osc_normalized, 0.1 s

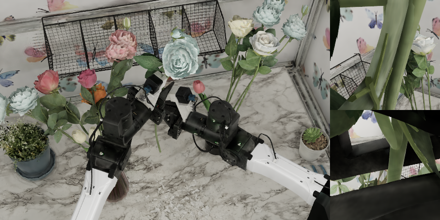R 356 41 436, 62 78 6, 78 -62 3, 3. L 356 15 516, 65 -76 4, -73 -64 -23, 21. Camera -377 176 1460, 57 -12 -81, -21 -98 0

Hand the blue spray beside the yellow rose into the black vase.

[0.021, -0.045, 0.020, 0.014, -0.002, -0.035, 1.00, -0.056, 0.070, -0.008, -0.012, 0.026, -0.003, 0.55]
